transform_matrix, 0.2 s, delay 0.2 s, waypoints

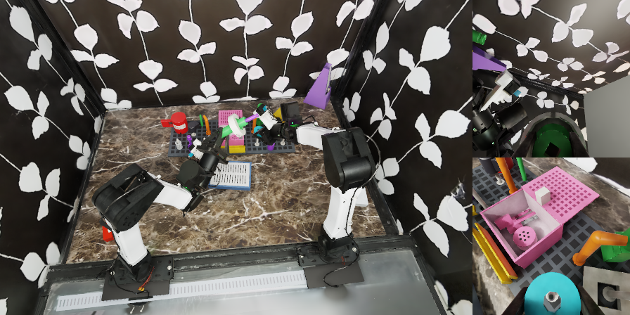R 469 -137 95, 53 57 -63, 72 -70 -4, 40. L 357 10 242, 84 -48 27, 3 53 85, 28. Camera -160 3 880, 55 -4 -84, -9 -100 -1
right matrix: 0.458 0.716 0.527 0.469 0.431 -0.697 0.573 -0.137 0.778 -0.035 -0.628 0.095; gripper: 0.040
left matrix: 0.547 0.029 0.836 0.357 0.701 0.530 -0.477 0.010 -0.458 0.847 0.270 0.242; gripper: 0.028

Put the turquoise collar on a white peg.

right matrix: 0.463 0.715 0.524 0.468 0.428 -0.698 0.575 -0.137 0.777 -0.042 -0.629 0.080; gripper: 0.000
left matrix: 0.545 0.021 0.838 0.357 0.709 0.522 -0.474 0.010 -0.447 0.853 0.269 0.242; gripper: 0.000
